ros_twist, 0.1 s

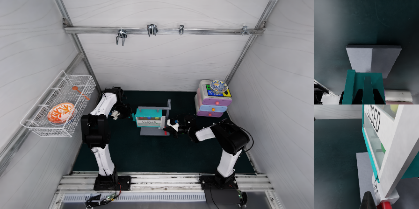R 305 -3 87, 18 94 -29, 98 -18 4, 0. L 364 228 144, -2 -42 -91, 100 -1 -2, 10. Camera -125 64 865, 64 -2 -76, -1 -100 1

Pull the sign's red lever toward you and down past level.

right_twist: {linear: {x: -0.003, y: 0.000, z: 0.001}, angular: {x: 0.02, y: -0.02, z: 0.01}}
right_gripper: {position: 0.000}
left_twist: {linear: {x: 0.000, y: 0.000, z: 0.000}, angular: {x: 0.00, y: 0.00, z: 0.00}}
left_gripper: {position: 0.000}
